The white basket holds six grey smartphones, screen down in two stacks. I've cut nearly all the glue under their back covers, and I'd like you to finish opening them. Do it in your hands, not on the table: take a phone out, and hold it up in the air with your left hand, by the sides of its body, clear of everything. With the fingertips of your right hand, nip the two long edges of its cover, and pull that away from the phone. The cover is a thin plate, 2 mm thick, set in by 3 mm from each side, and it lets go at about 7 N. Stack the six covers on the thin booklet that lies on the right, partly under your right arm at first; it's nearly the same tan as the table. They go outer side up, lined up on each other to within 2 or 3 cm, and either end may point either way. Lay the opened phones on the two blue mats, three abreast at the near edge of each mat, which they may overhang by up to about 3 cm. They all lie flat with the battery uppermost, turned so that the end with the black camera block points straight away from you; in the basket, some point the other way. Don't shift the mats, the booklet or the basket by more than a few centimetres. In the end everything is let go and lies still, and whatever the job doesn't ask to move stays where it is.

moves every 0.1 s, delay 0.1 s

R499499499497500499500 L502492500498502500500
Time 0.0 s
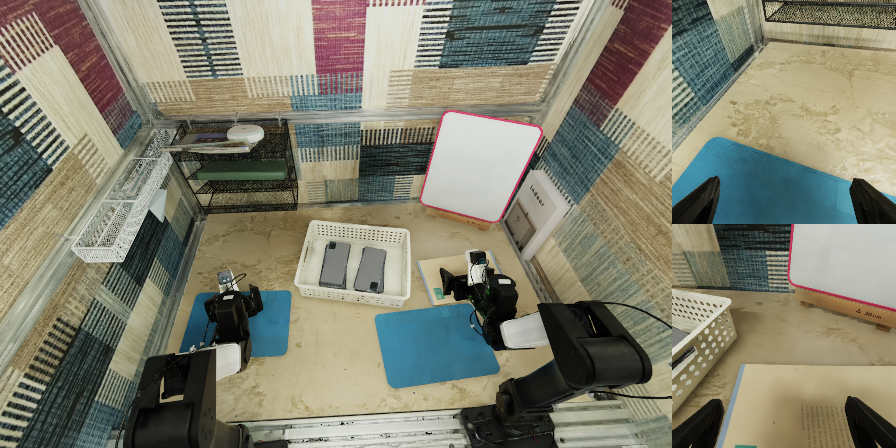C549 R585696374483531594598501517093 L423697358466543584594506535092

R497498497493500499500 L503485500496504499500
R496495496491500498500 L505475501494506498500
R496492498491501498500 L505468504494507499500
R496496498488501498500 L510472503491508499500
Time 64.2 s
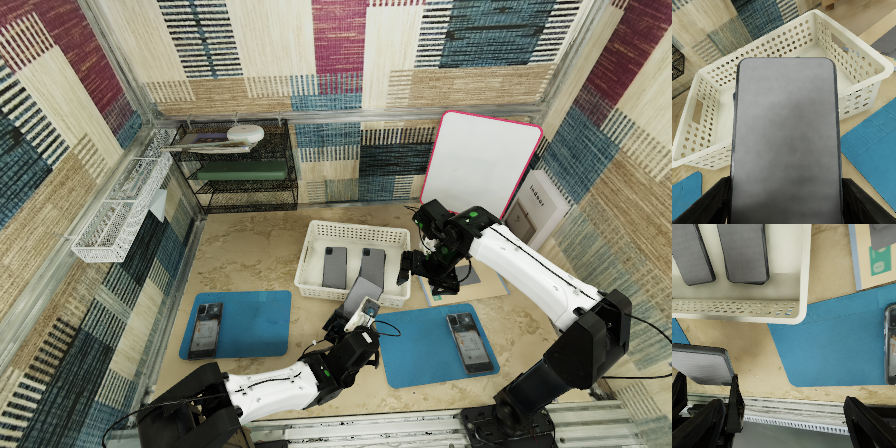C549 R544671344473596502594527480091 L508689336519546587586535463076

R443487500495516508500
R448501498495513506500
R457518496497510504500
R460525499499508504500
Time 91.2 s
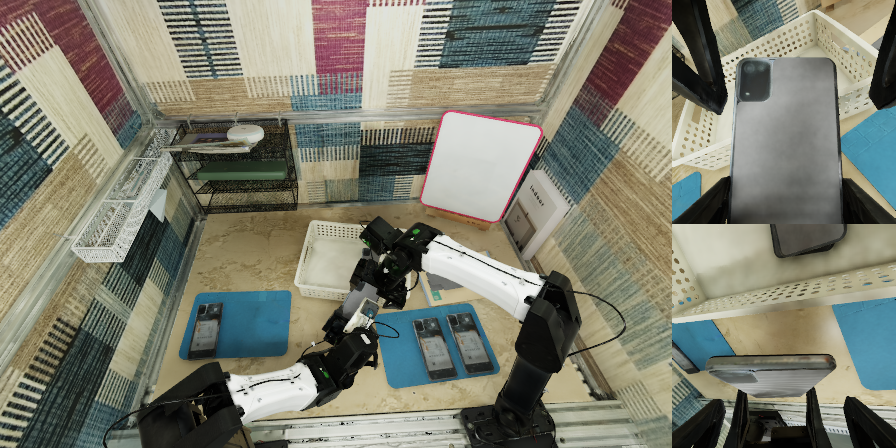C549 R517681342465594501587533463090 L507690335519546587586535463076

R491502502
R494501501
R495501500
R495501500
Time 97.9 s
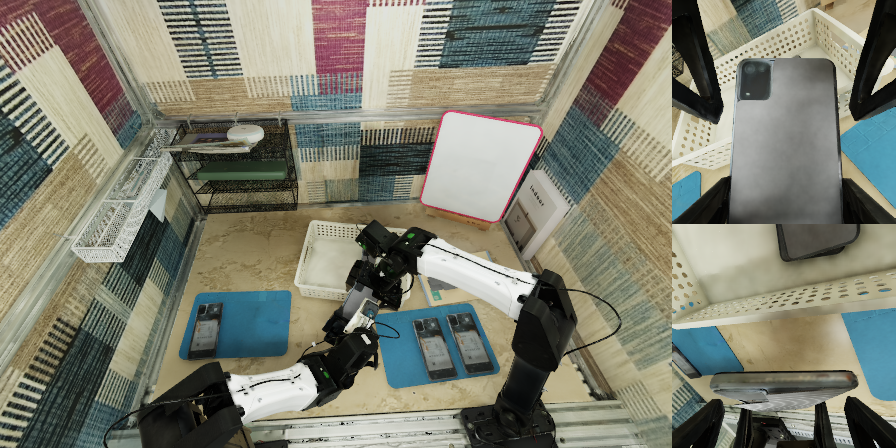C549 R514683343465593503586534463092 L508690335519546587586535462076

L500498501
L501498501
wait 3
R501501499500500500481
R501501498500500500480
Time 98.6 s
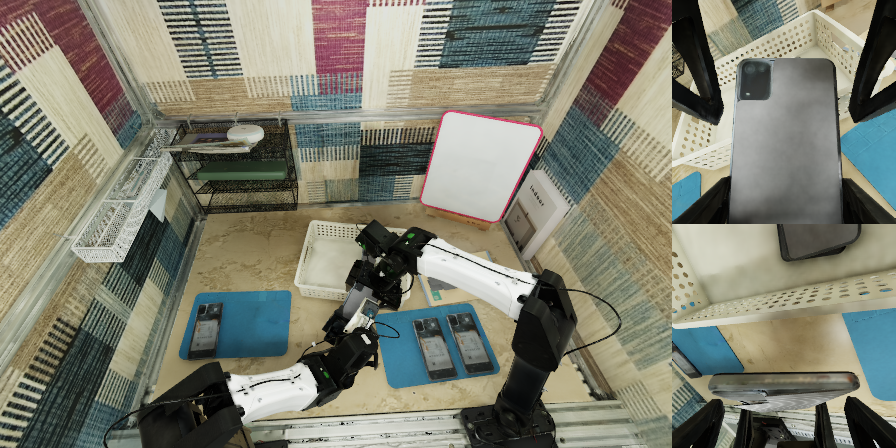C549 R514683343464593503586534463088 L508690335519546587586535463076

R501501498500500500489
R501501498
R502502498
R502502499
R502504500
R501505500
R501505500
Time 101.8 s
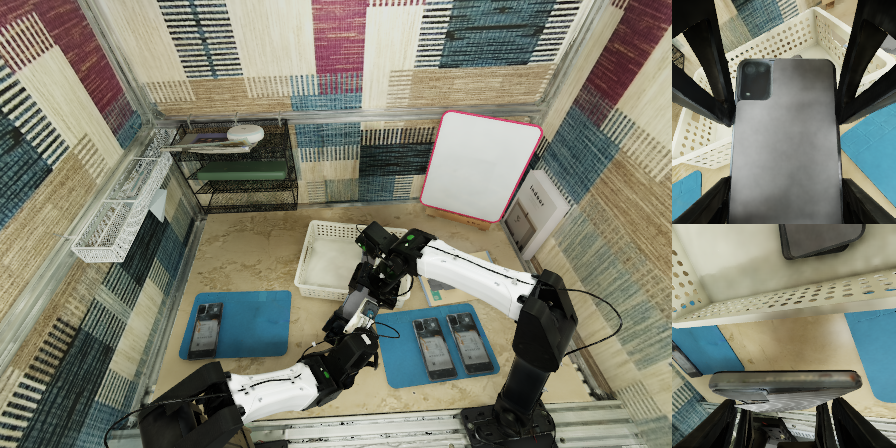C549 R514684343464593503586535463073 L507690335519546587586536463076

R500501500499500500487
R500501500500500500491
R499500500500499500492
R499501500500499500492
hold
R500498499499500499490 L500500501
R500495497498501497490 L499502502
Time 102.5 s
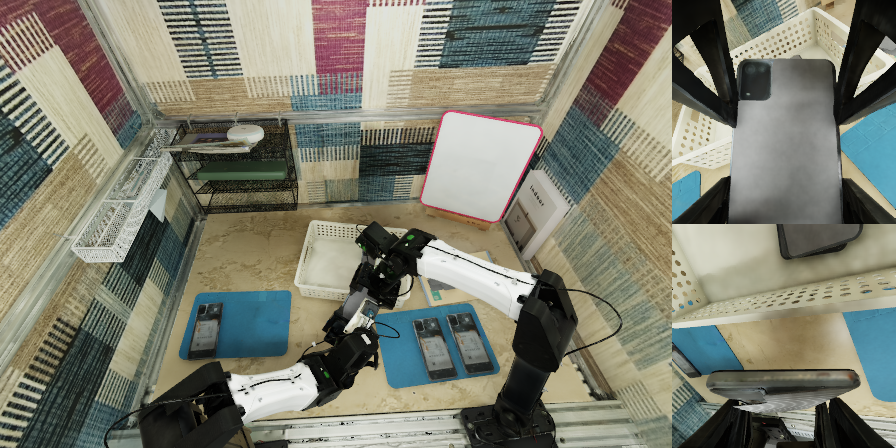C549 R514684343464593503586534463068 L507690335519546587586535463076

R501492496496503494490 L499504503
R502491496495504492490 L499506503
R502492494494505491490 L499509502
R503493492493506491490 L499512501
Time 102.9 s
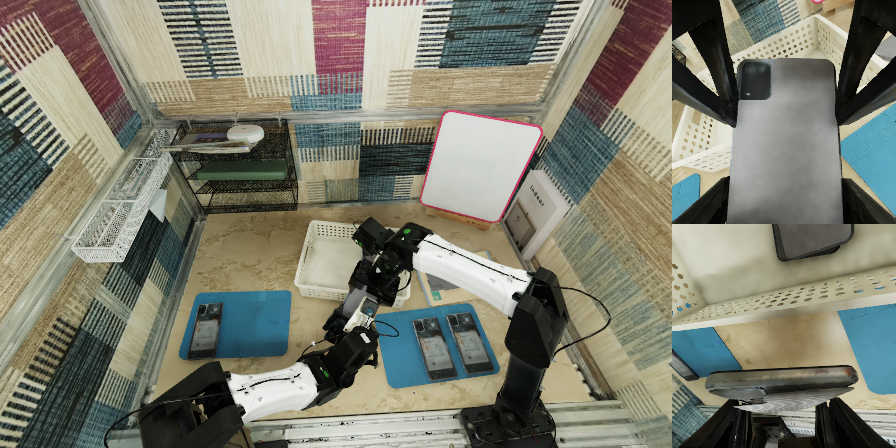C549 R514682343469595501587529461068 L508689336519544588587534464076

R504494491493506492490 L498515500499502502490
R504494492494505492490 L497517499498502503490
R505494492495504494490 L496518498498502504490
R504495493496503495490 L495520496497502505490
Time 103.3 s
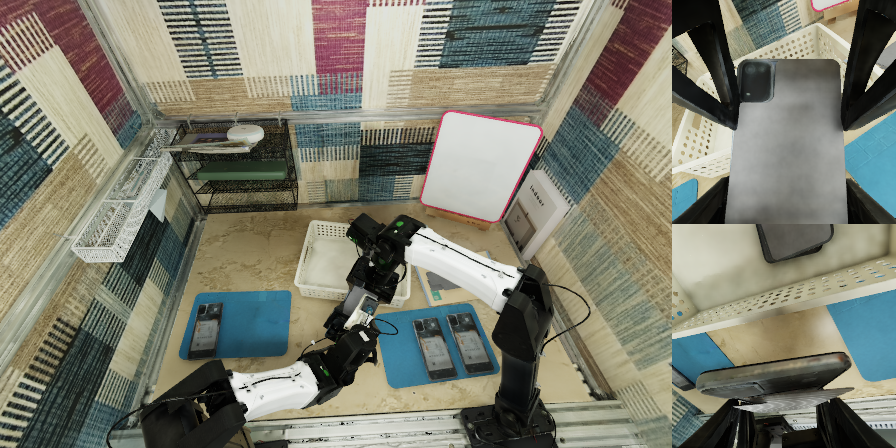C549 R515680343476597498587521455068 L509688338521542588588532464076

R507493496497501497506 L492524493496502505490
R508490500499500499500 L489527490496501506490
R513484509501499502500 L484532484496501506490
R518477517503497505500 L479537479495501507490
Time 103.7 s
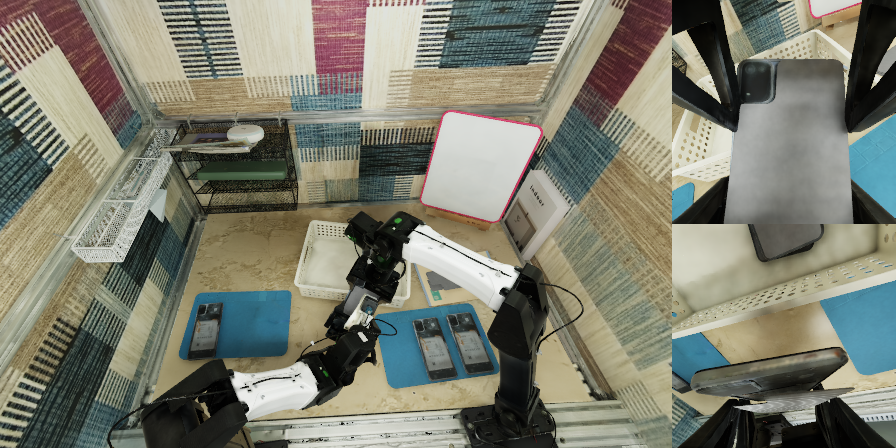C549 R515679343478597496587518454068 L509688338522540589588530464076

R532468530506498505500 L476535471495500508490
R541461537509498504500 L475527464494500508490
R550463536508502503500 L458523469491495506490
R555468532506506502500 L439524477487490505490
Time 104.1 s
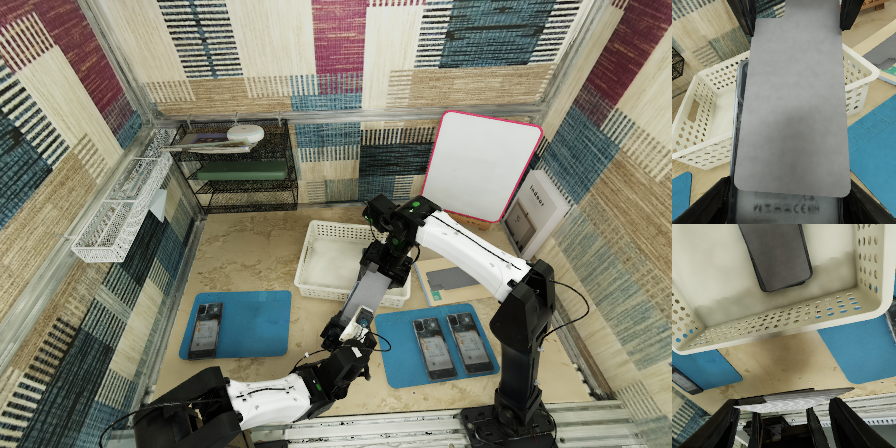C549 R525674353475597499586521453068 L507690331525539588588529462076

R561483526501513501500 L421530486483486505490
R564492523498519501500 L414535490480484505490
R566500518495522501500 L414539490477485504490
R563502513493523502500 L419548484473489505490
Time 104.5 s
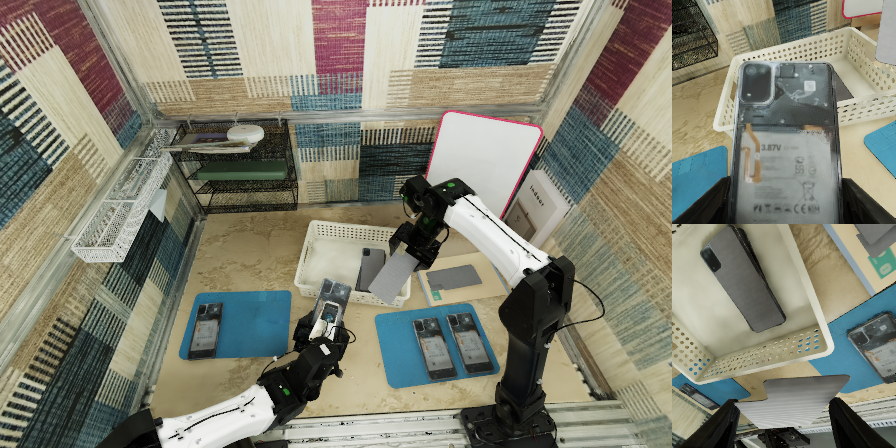C549 R544673364476597501577520439069 L487684332516540590595518476076

R560501513493524503500 L427554479471492505490
R557502513492525504500 L435557476469495504490
R556506513491525504500 L444557475469497503490
R556512514489526503500 L449555475469499502490
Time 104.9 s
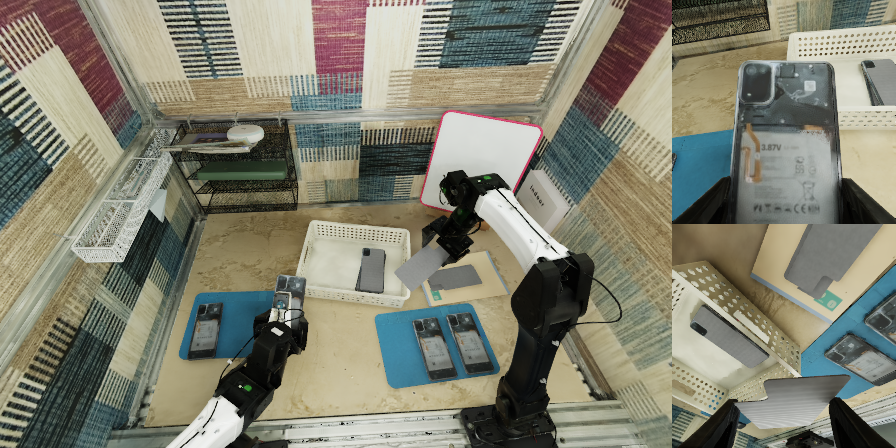C549 R566676370475597500558515420069 L462684334502548588599510492076

R555515515488526503500 L455551475470500500490
R555512517489526503500 L459544476472500497490
R549515515491523505500 L462536479474500494490
R542520512492520506500 L462532482475500492490
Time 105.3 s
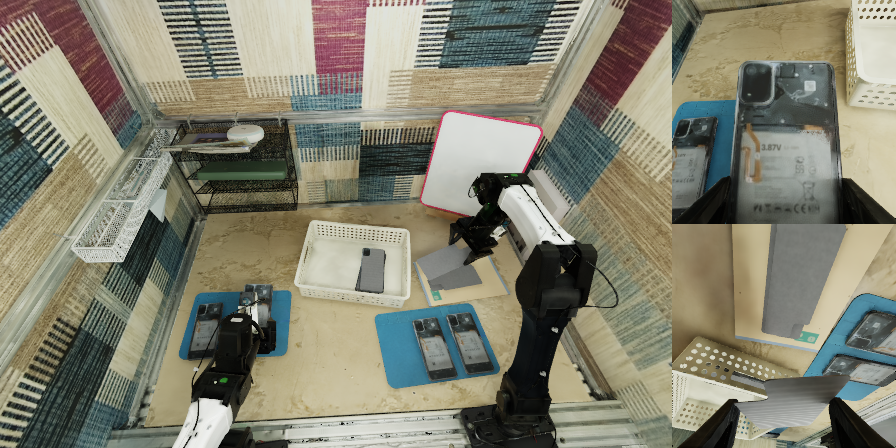C549 R586684376473596495533504406069 L442690333492561578600509503076

R527528505493513508500 L465539485476500491490
R516533504496508509500 L469545488477500489490
R507536504499504509500 L486555493480503490490
R504540504500502510500 L500557499485505491490
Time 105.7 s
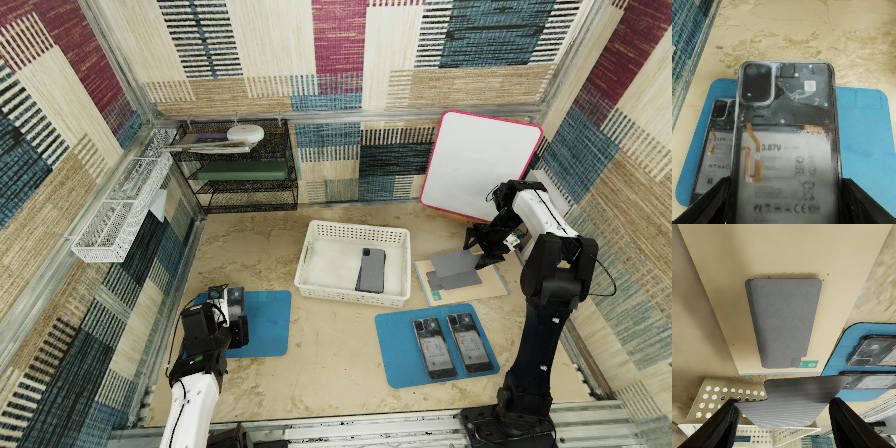C549 R596695378466594491518497402069 L424695334487572568599506513076

R502534505502500508500 L510552502490507493490
R502527506503500507500 L511548502493506493490
R500519506504500505500 L513545495493505494490
R499516506504500504500 L514544489492504494490
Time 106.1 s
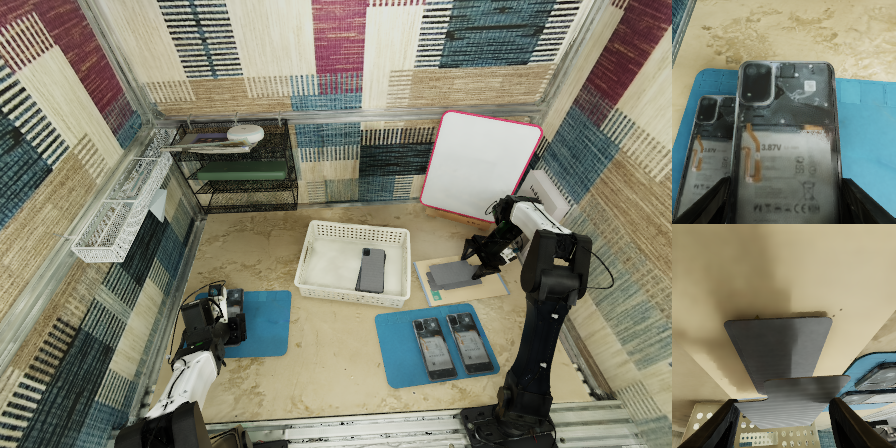C549 R598707378460591489517496402069 L421704340489575565599505512076

R499513503503500503500 L515537483492504494490
R499512502502500503500 L515532481491504494490
R500506502 L515529479490503493490
R500502502 L516530478489503493490
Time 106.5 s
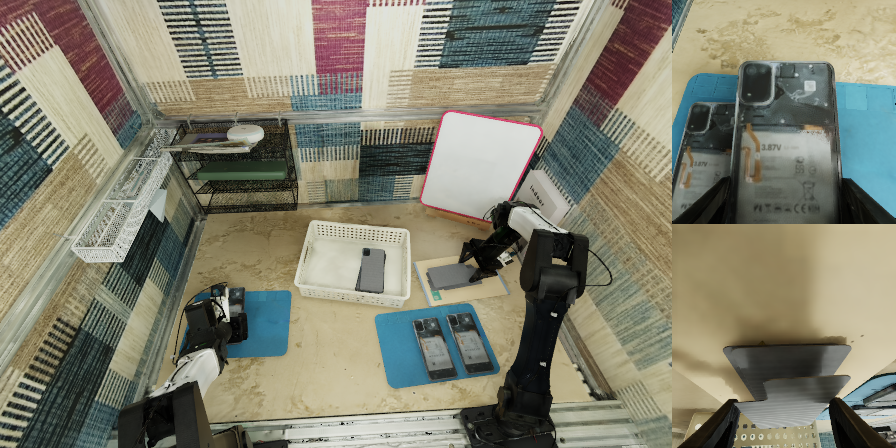C549 R598712378459591490518498402069 L421707342489573568599505511076

L516532476488503493490
R499497499 L517533475487503492490
R499497499 L515530477488503493490
R499497498 L511520482491502495490
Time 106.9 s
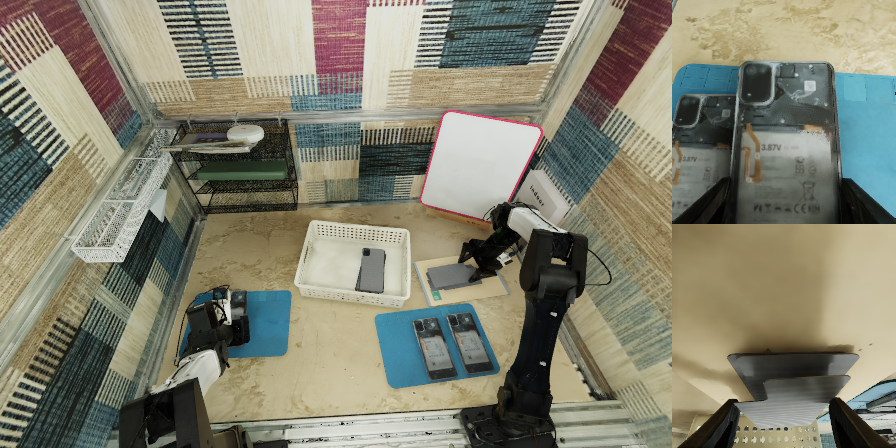C549 R598713379459591491518499402069 L423710340491575565599503510076

R500497498 L507510489494502497490
R500497499 L504504494497501498490
R500497500 L502502498
R499497500
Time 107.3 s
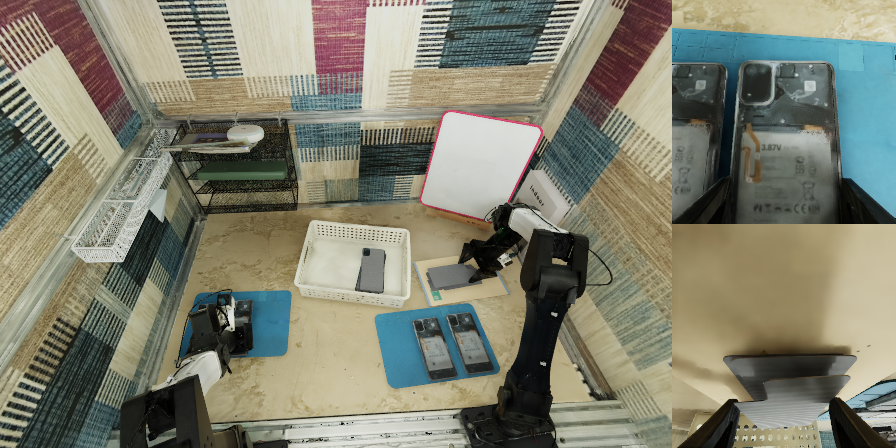C549 R598713379457590491518499402069 L425714336496580560600500508076

R499497500
R500497500
R500497500
R500497500
R500497500
R500497500
R500497500
R500497500
R500497500
R500497500
R500498501
R500498501
R500498501
R500498501
R500498501
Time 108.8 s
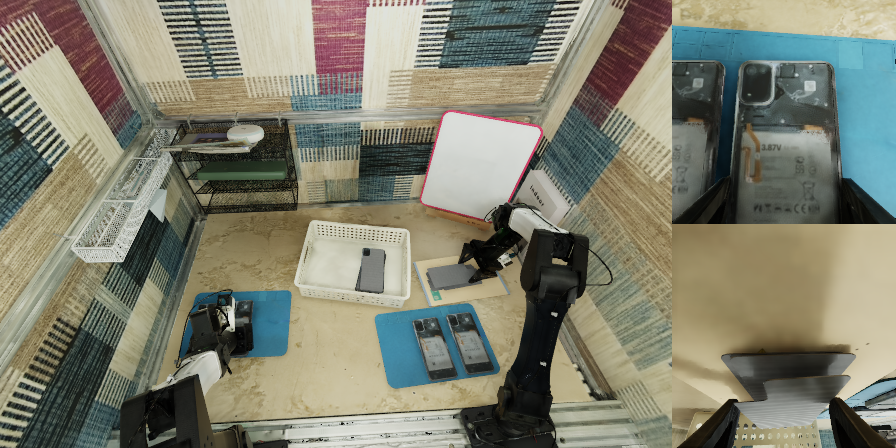C549 R598713378457590491518499402069 L425714336496580560600499508076

hold
hold
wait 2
R500503500501500498500 L499504500
R499506500501500496500 L499509500
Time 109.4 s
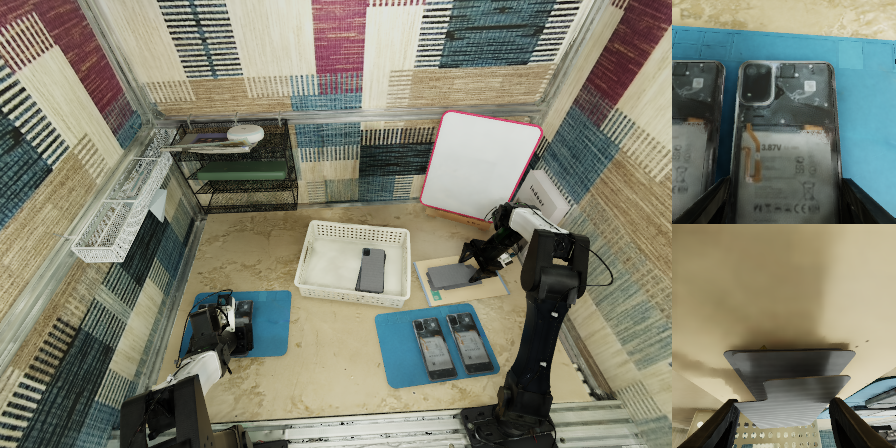C549 R598712379457590491518499402069 L425715336496580560600499508076

R499507500501500495500 L499509500
R501507501501501495500 L500508499
R501507502501501496517 L500504499501500501514
R502506502500501497517 L501503498500500501510
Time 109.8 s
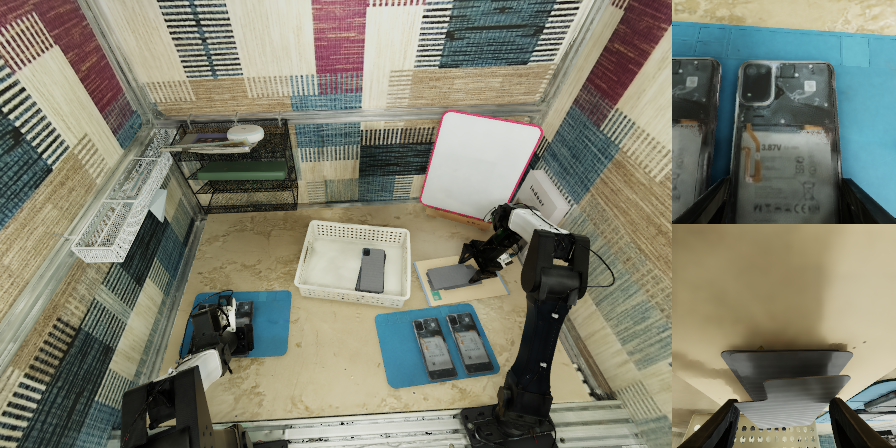C549 R598713378459591492518499402071 L425716337496580560600499508077

R502505502500501498512 L501503497500500500507
R501505502 L501505494
R501504501 L502507493
R500504501 L502507492
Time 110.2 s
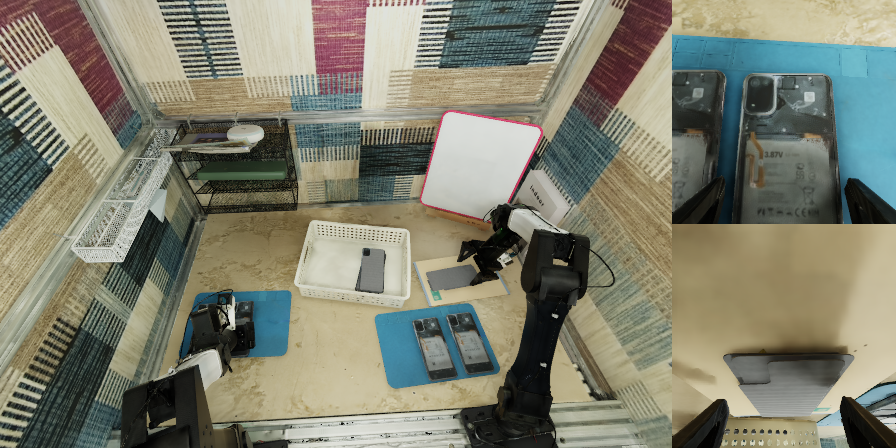C549 R598713379461592493517500402085 L425715338495578562600500507086

R500504499 L502506493
R498486499500500495500 L501489494
R497469498501500490500 L501472497
R491452495503497486500 L514459501499501500506
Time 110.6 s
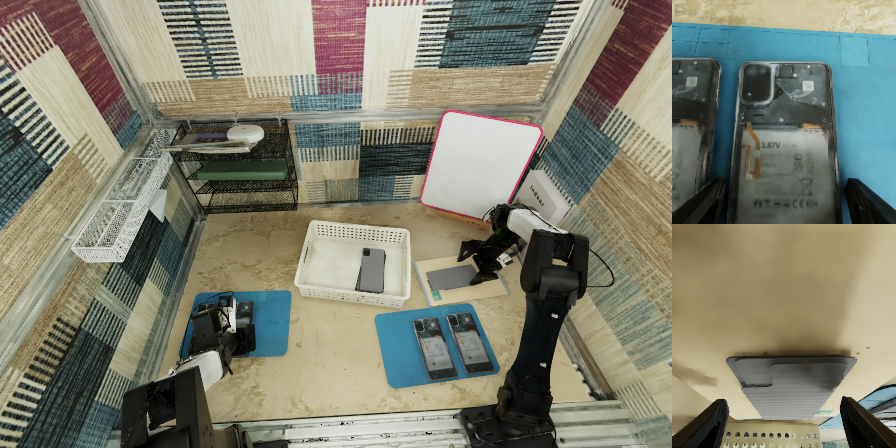C549 R598713379463593493517499401085 L425716336496580560600500507086

R488441492505494484500 L525453506500502500506
R478444483506485484500 L547467504497502500500
R470454474505477484500 L558483500494500499500
R464463466504471485500 L562491500493498499500
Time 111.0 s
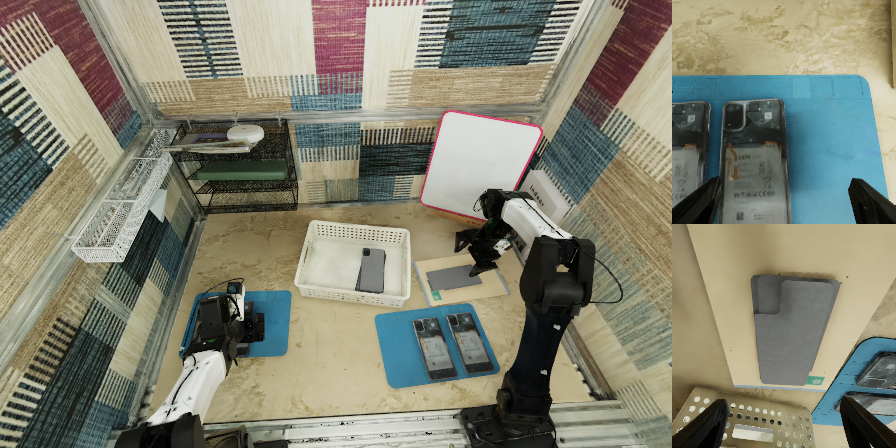C549 R591696377477597497527504404085 L437702339501577563600501498091

R462470461503467485500 L558489503495495500500
R464471461503466485500 L554485508498493500500
R465470463504466485500 L554484511499493501500
R481480475503476489500 L554485511499492501500
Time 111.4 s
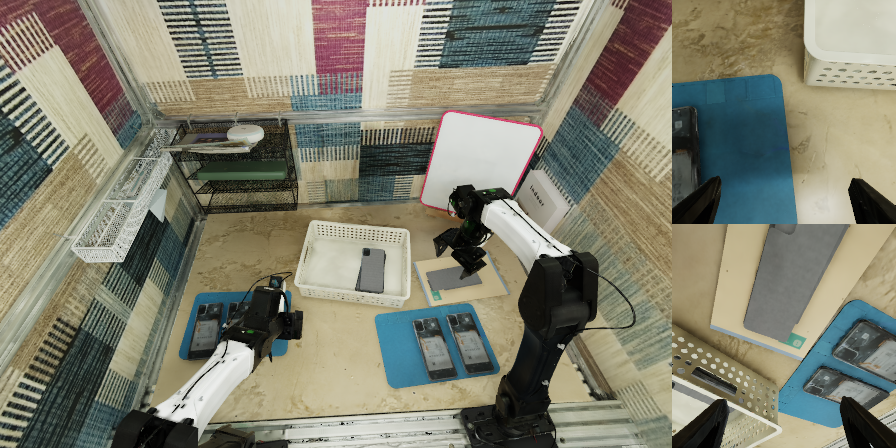C549 R575685366492600499558504419085 L462700340507580559599499489091

R497490486500487492500 L555485512499493501500
R510499495498495495500 L555484512499493501500
R511503498498498496500 L555484512499494501500
R508503499498498497500 L556485512500495502500
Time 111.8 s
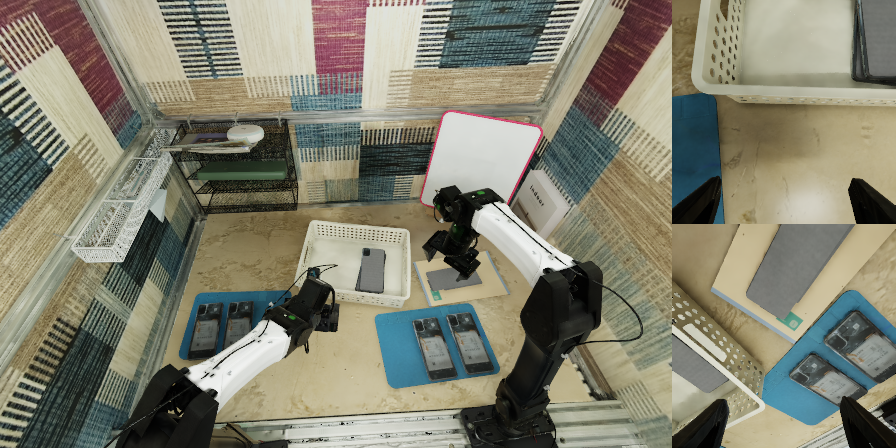C549 R570681362498600501570502429085 L485696343509582557599499486091

R506503499498499498500 L557486511500495502500
R505502500 L557487512499496503500
R504502500 L557487513499496503500
R501502501 L546490528499496503500
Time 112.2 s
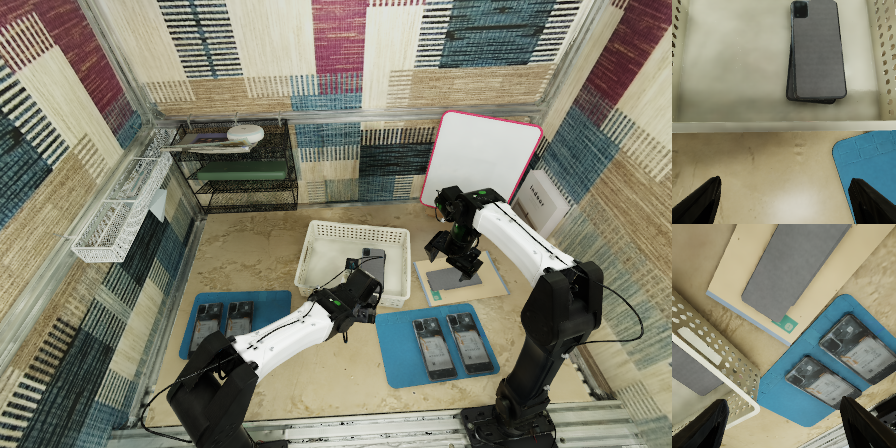C549 R572681361499600500571500429085 L509692347512582556598498482091

R499502501 L536494540499496503500
R499502502 L518501556499496504500
R499501502 L505506565499495504500
R499500502 L497516565499496504500
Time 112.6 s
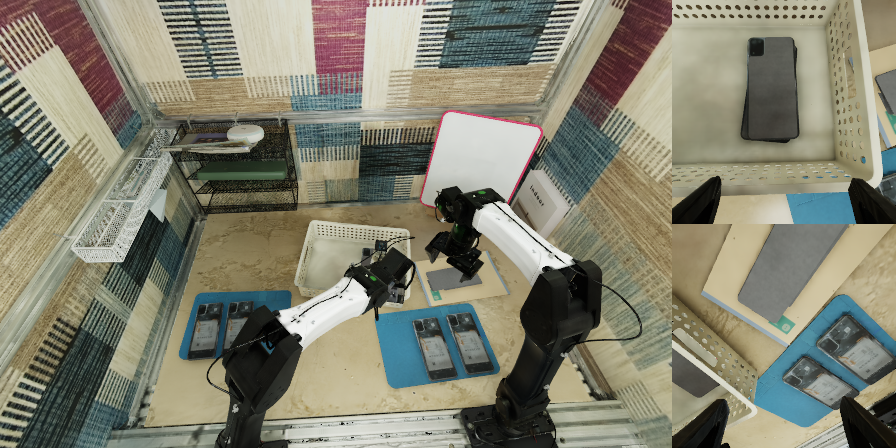C549 R572682361500600499571499429085 L525690360512581557598497483091

R499499501 L497524561498498504500
R499498501 L499536543498501504500
R499498501 L501544530497502503500
R499498501 L499538515498501503500
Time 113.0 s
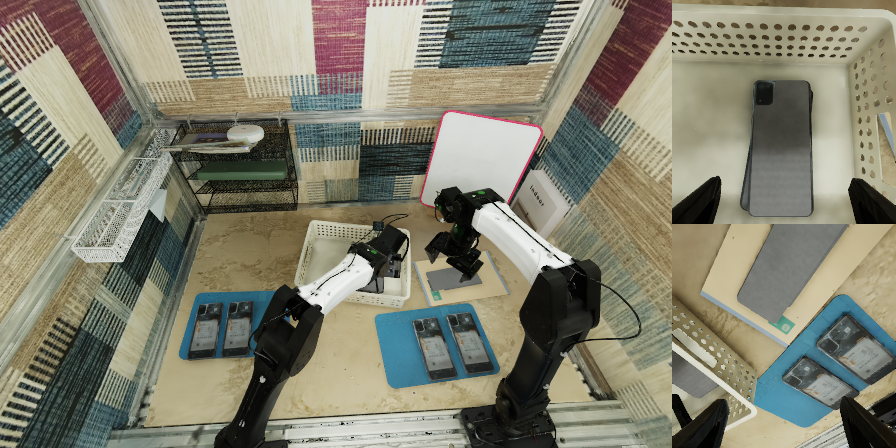C549 R572682361500600498571499429085 L525698379509582557599499486091

R499499501 L501527512
L501510511
L500501510503499499500
L499500508
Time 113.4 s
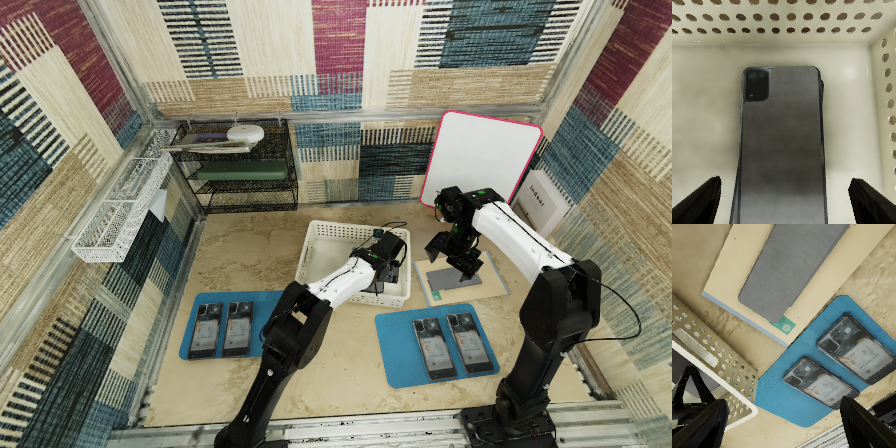C549 R572682361500600499571499429085 L526708381508583555599501484091

L497501506
L496502505
L496502504
L496502504
L497502504
